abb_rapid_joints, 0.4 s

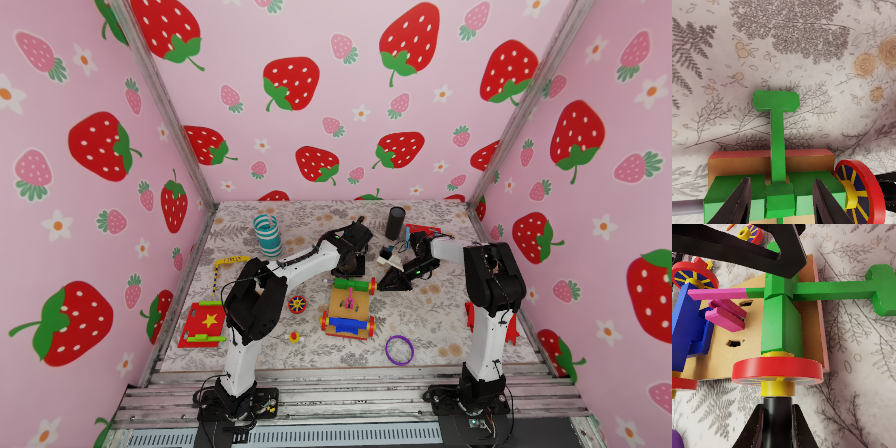R joints 10 118 74 -51 -55 -63, 317 -110 51, -18 80 -57, 88 -12 -46, 19. L joints -44 116 93 -45 -5 -37, 353 -6 88, 33 -19 -93, -11 -98 17, 41. Camera -132 66 863, 67 -2 -74, -2 -100 1
T_ROB_R: MoveAbsJ [10.3,118.4,73.7,-50.6,-54.6,-62.5], vmax, fine, tool0;
T_ROB_R: g_MoveTo 19.2;
T_ROB_L: MoveAbsJ [-43.6,115.8,92.6,-44.6,-4.6,-37.5], vmax, fine, tool0;
T_ROB_L: g_MoveTo 40.6;

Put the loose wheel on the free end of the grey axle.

T_ROB_R: MoveAbsJ [10.1,118.3,73.7,-50.4,-54.1,-62.9], vmax, fine, tool0;
T_ROB_R: g_MoveTo 0.0;
T_ROB_L: MoveAbsJ [-43.7,115.8,92.6,-45.1,-5.1,-37.7], vmax, fine, tool0;
T_ROB_L: g_MoveTo 40.9;
